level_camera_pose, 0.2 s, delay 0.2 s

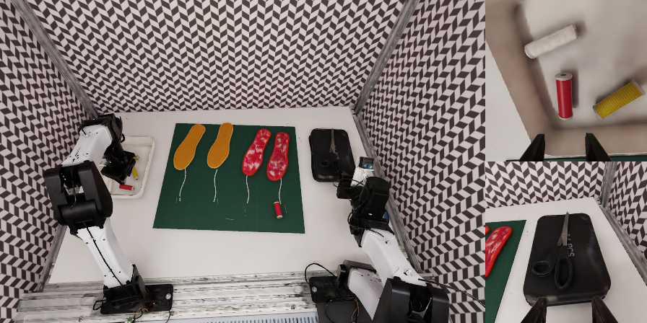R 349 747 431, 6 39 92, 100 3 -7, 38. L -401 803 445, -9 99 -9, 24 11 96, 36. Camera 877, 1 84 54, 100 -1 0
R587687358506539592600503493038 L400701361491599491524511596036

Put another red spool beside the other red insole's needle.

R587687358506539592600503493037 L399700361494599489523512597037
